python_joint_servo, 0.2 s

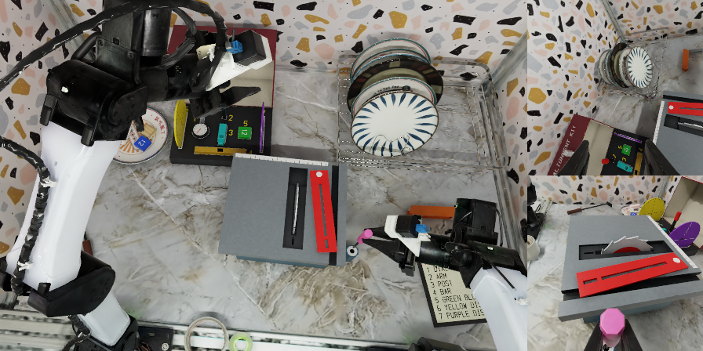R joints -7 68 39 -42 -68 -71, 223 -177 165, 24 90 -36, 97 -23 5, 15. L joints -23 104 138 -68 28 46, 369 72 443, 52 -71 -48, -84 -32 -44, 47. Camera -7 22 887, 43 2 -90, 8 -100 1
right.servo_j([-0.121, 1.180, 0.674, -0.731, -1.183, -1.243])
right.gripper.move(0.015)
left.servo_j([-0.393, 1.816, 2.413, -1.183, 0.483, 0.805])
left.gripper.move(0.047)

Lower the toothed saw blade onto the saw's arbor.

right.servo_j([-0.124, 1.180, 0.670, -0.746, -1.183, -1.251])
right.gripper.move(0.000)
left.gripper.move(0.048)
